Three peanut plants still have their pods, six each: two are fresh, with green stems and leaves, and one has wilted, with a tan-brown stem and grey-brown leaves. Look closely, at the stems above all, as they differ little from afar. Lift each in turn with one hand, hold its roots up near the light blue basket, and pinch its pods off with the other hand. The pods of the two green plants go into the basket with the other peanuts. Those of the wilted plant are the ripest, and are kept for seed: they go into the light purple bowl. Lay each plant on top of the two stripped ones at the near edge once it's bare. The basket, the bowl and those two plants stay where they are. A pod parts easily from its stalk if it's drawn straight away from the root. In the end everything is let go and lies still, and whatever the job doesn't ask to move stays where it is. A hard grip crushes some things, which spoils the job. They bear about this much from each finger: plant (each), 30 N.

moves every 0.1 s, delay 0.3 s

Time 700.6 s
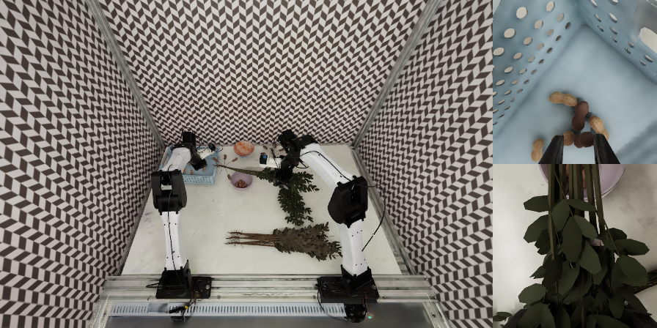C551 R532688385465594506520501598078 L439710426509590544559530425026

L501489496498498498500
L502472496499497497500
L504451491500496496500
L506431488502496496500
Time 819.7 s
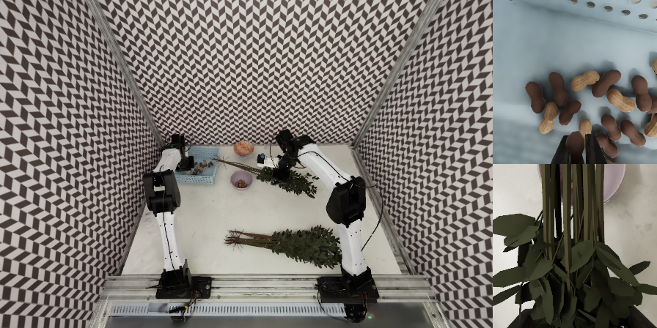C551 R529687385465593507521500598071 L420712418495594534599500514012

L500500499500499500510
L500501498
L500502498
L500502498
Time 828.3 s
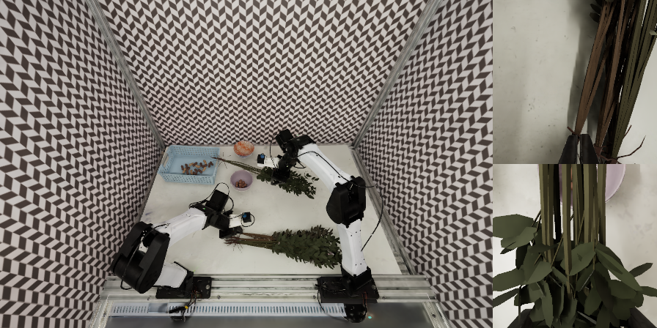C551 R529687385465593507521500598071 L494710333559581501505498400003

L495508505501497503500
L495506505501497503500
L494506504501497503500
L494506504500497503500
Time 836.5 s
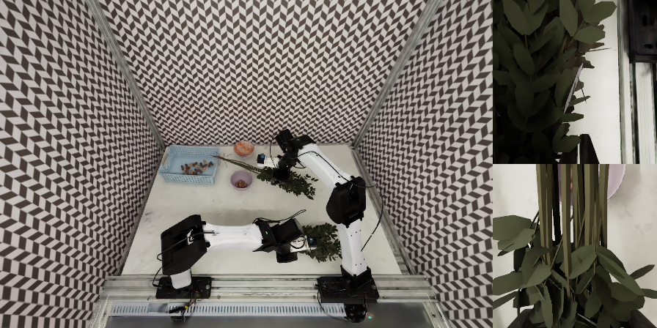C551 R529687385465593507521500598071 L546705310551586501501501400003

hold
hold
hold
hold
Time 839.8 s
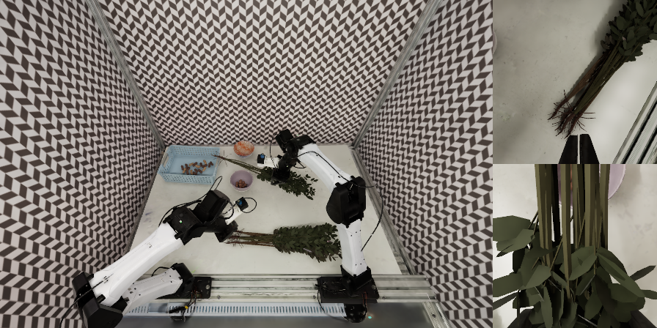C551 R529687385465593507521500598071 L488677327544584530555500417003

L469507504499494501500
R501499493499499498500 L471507502499496501523
R502497486499499496500 L469508502499495500523
R503495479499498494500 L461507506499491500513
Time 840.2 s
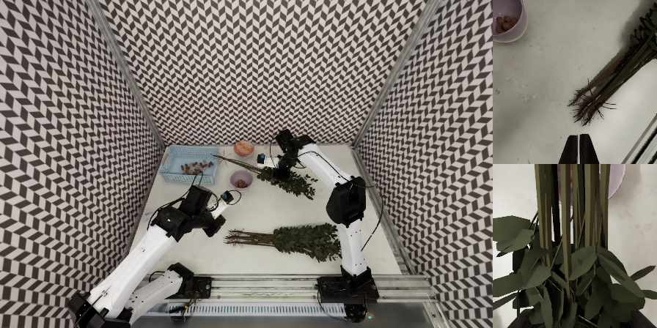C551 R529687385465593507521500598071 L476677332540584535565500424003

R505495482499499495500 L473507501500495500500
R504490473500498493500 L475507500500497500524
R505487467500498492500 L472507501500496499524
R507486460500497490500 L462508504499491499513
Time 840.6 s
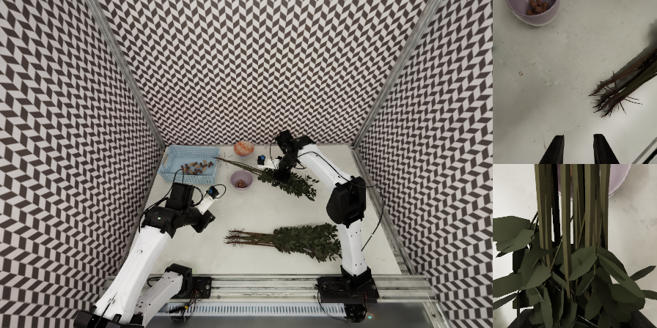C551 R530688383468594505521501598071 L464677336535585540574500433025

R506488468500498492500 L474508501499495499500
R509490466500499491500 L477508501499497499523
R511493462499499489500 L474507502500496499523
R513495454498499487500 L465507504500492499513
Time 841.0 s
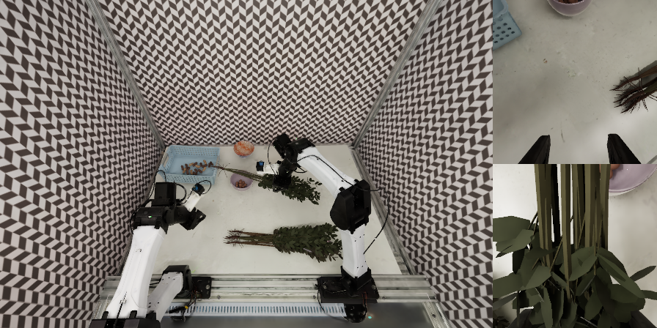C551 R531685374474596504517501599071 L452677339531584544582501442048

R509494463499499490500 L476505502500495499500
R510494462499499490500 L477503503501496499524
R513496461499499490500 L474501505502495499524
R515499454499499488500 L464500508503491499513
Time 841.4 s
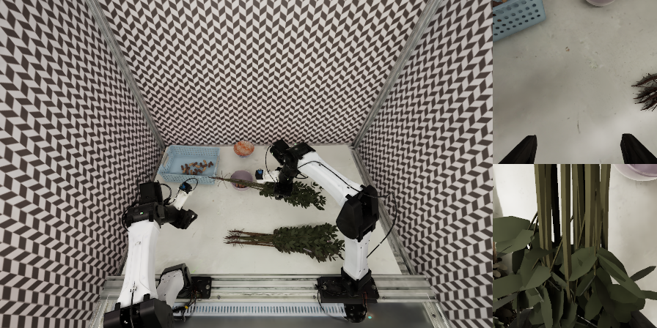C551 R532683363482598502514501599071 L441680341526585546587499451071

R513498463499500490500 L475498507503494500500
R512498463500499490500 L481497507504496500500
R513501462500500490500 L484496507504497500500
R515504456499499488500 L480497507504496500500
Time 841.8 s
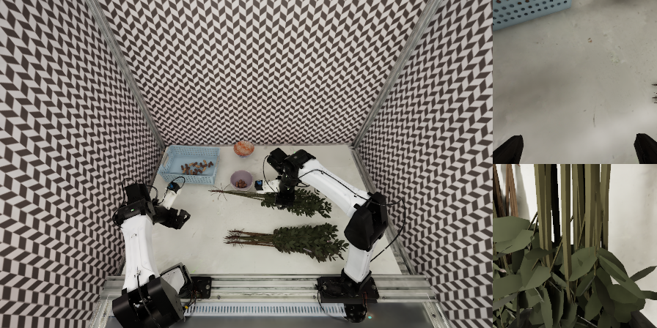C551 R533682351489599500511501599071 L430682342522585547592497461094

R513502465500500490500 L485497507504497500500
R512501470500500491500 L494496505504500501500
R514503474500501492500 L500495504504501501500
R515504473500500491500 L502495503503501500500
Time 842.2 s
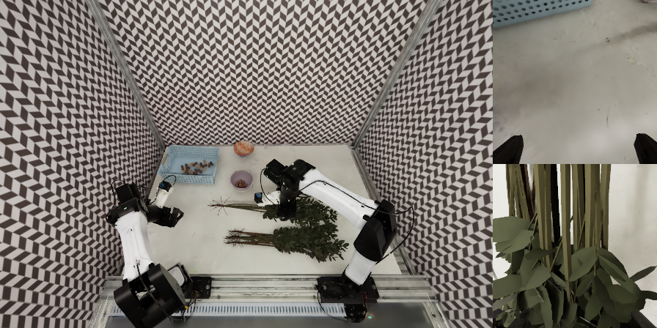C551 R534682340496600500507501600071 L424682343520585549594497467094

R514504475500500492500 L502495502
R512502479500500493500 L502496502
R512503483500501493500 L502496502
R512503486500501494500 L502497501
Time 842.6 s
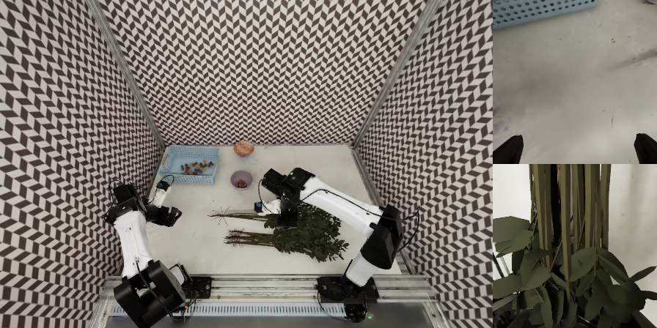C551 R535683332501600500506500600071 L422682344519585550594498467094

R512503486500501494500 L502497501
R512503486500500494500 L501498500
R512502487501500494500 L501498500
R512502487500500494500
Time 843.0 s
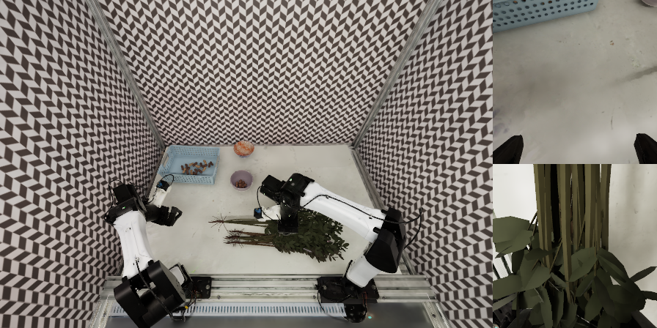C551 R536683328503600499506501600071 L423682344520584550594498467094

R512502490500500494500
R511501493500500495500
R511501495500500495500
R512502495500500495500
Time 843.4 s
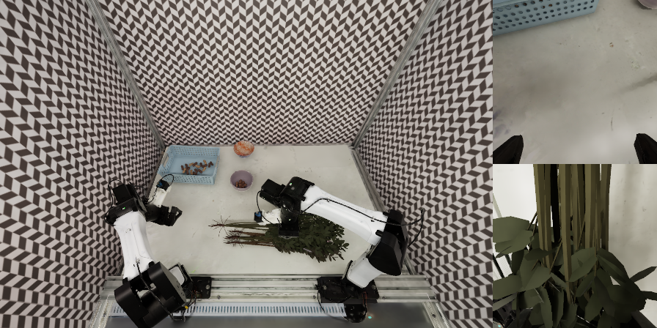C551 R536683325504600499505500600071 L423681344520583551594499466094

R512502495500500495500
R512501495500500495500
R509500496500500496500
R506500497500500497500
R504501498
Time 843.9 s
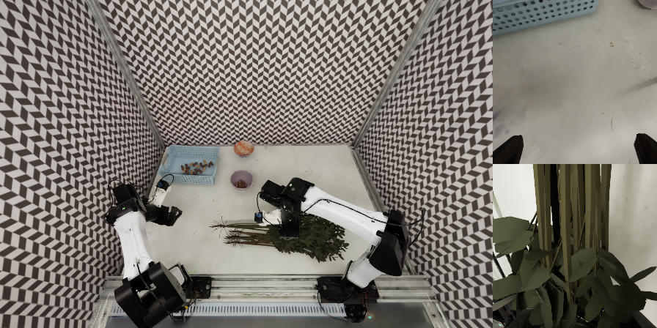C551 R537684324505600499505500600071 L423681344519583551594499466094

R502501499
hold
hold
hold
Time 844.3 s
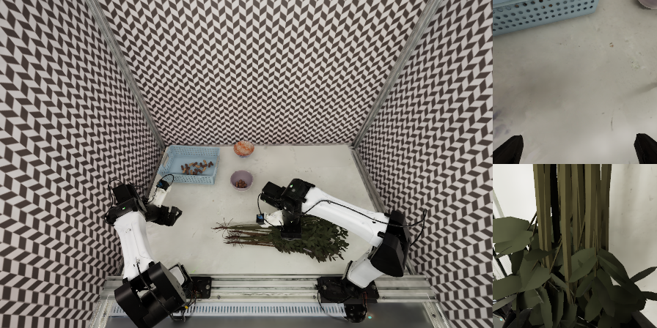C551 R539684324508600500505500600071 L423681344519583551594499466094

R499506500500500499500
R499513499500500498500
R499521499500500496500
R498527500500500496500
R496527503501501497500
R495528504501501497500
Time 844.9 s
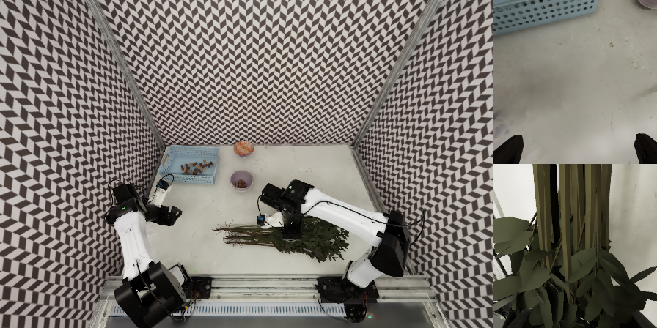C551 R540685323510599499505500600071 L423681344519583551594499466094

R494525505501501497500
R494522504
R495516504
R496511504
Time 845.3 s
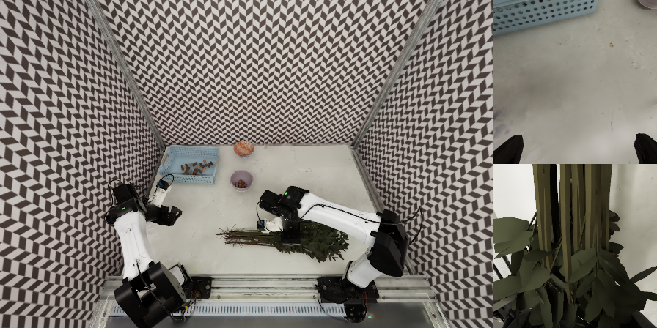C551 R541692322514599499505500600071 L423681344519583552594499466094

R496508504500500498523
R497508503499500498523
R497508502499500498515
R497507502
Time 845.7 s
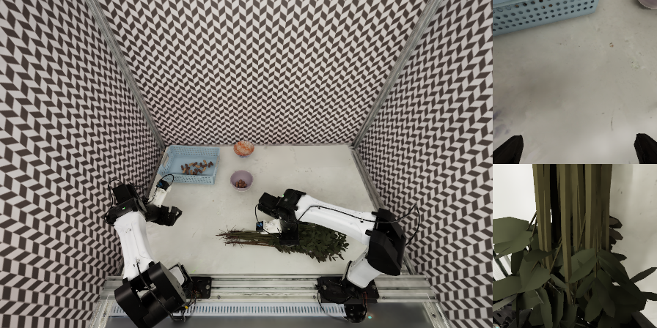C551 R540695322515599500506499600075 L423681344519583552594499466094

R497506502
R497503502
R496493502
R496484502
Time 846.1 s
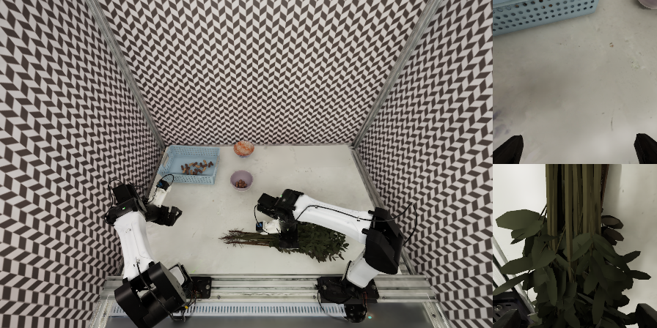C551 R540696322517599499506500600094 L423681344519583552594499466094

R497472501501500504500
R501466499500500506500
R506457501499502510500
R509446506500504515500
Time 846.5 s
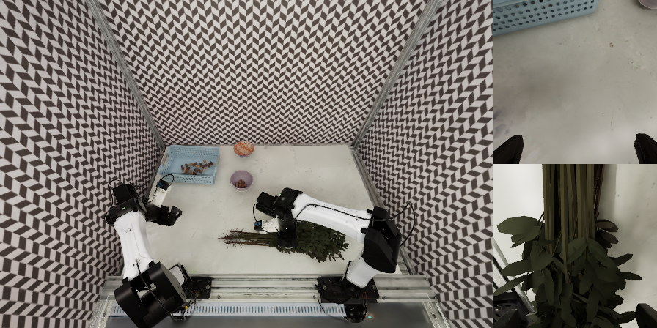C551 R539694323516599500506499600094 L423681344519583552594499466094

R513442515501506520500
R516443519501506522500
R516456520500506522500
R514465521501504522500
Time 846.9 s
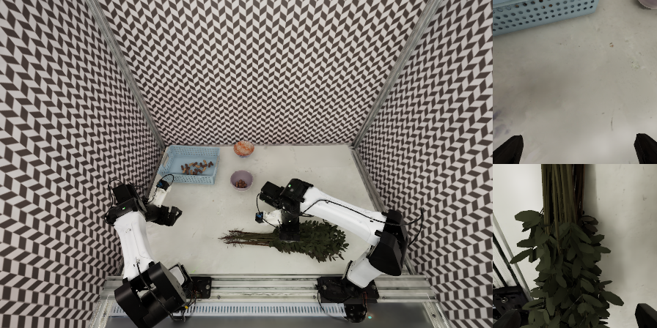C551 R539682326506600502510497599094 L423681344519583552594499466094

R506479511500501516500
R499486503500498511500
R493490498501496508500
R493491497501496506500
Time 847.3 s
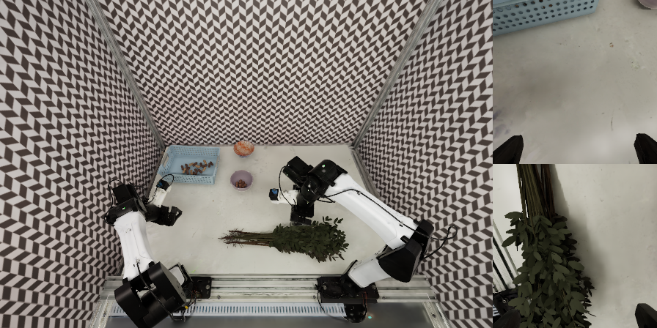C551 R545670335487599505523498597094 L423681344519583552594499466094

R495492498502497505500
R495492498502497505500
R496493498502498504500
R497494499502498503500
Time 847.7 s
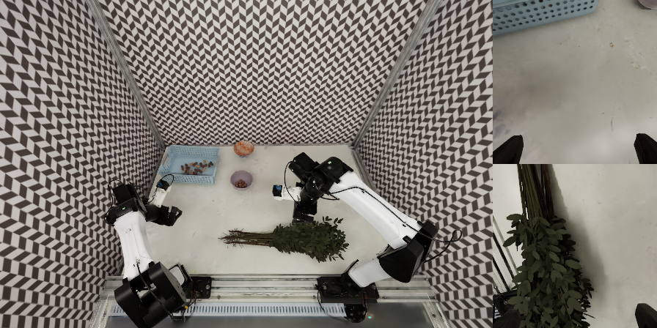C551 R546669336483598504523500597094 L423681344519583551594499466094

R498496500
R499498501
hold
hold
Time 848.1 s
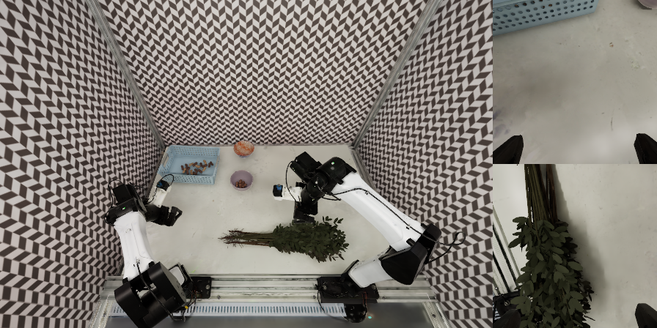C551 R545667335480598504520500598094 L423681344520584551594499466094

hold
hold
hold
hold
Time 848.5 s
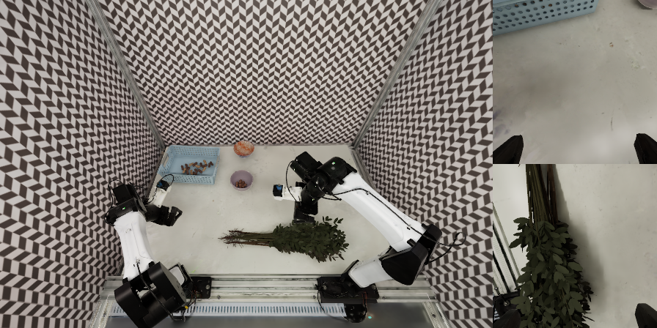C551 R545667335479598504520500598094 L423681344520584551594499466094

hold
hold
hold
hold
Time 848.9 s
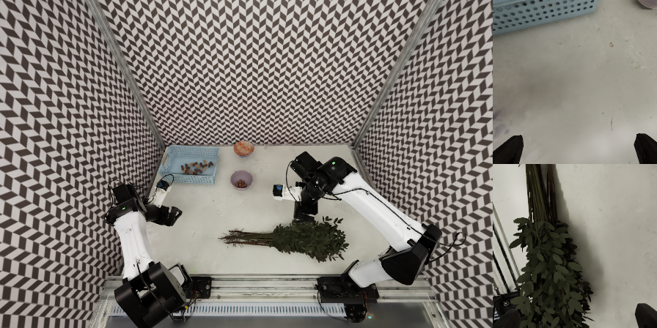C551 R545666335479598504520500598094 L423681344520584551594499466094

hold
hold
hold
hold
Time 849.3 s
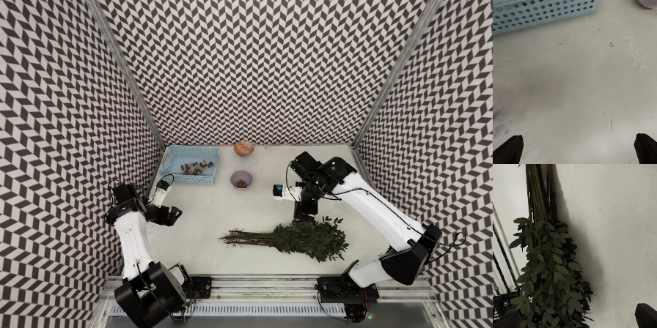C551 R545666335479598504520500598094 L423681344520584551594499466094

done
